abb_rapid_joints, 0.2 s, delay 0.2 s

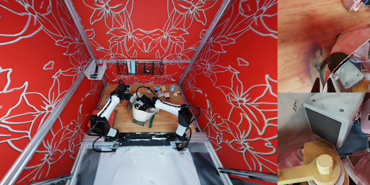R joints 52 104 82 -44 -5 9, 251 43 111, 18 38 -91, 71 -69 -15, 51. L joints -14 82 73 -46 8 -1, 354 180 198, 51 -29 -81, -32 -94 13, 10. Camera -149 80 879, 64 -1 -77, -1 -100 1
T_ROB_R: MoveAbsJ [51.9,103.9,81.8,-44.3,-5.0,9.4], vmax, fine, tool0;
T_ROB_R: g_MoveTo 50.9;
T_ROB_L: MoveAbsJ [-14.1,82.1,73.5,-45.7,8.0,-0.9], vmax, fine, tool0;
T_ROB_L: g_MoveTo 10.1;

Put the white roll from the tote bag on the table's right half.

T_ROB_R: MoveAbsJ [46.5,86.5,88.7,-66.7,-6.2,2.4], vmax, fine, tool0;
T_ROB_R: g_MoveTo 10.4;
T_ROB_L: g_MoveTo 0.0;
